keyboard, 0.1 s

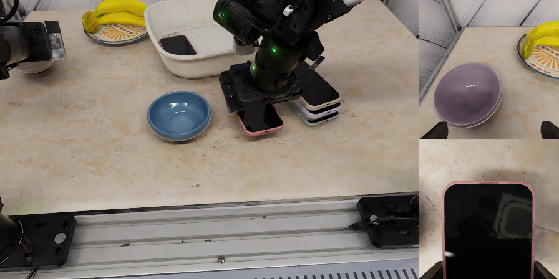R 72 361 395, -13 93 35, 96 2 29, 75. L -365 299 520, -25 44 86, 97 8 23, 87. Camera 410, -1 76 65, 100 2 0

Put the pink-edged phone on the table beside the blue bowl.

R> d1 f6 s1 x13
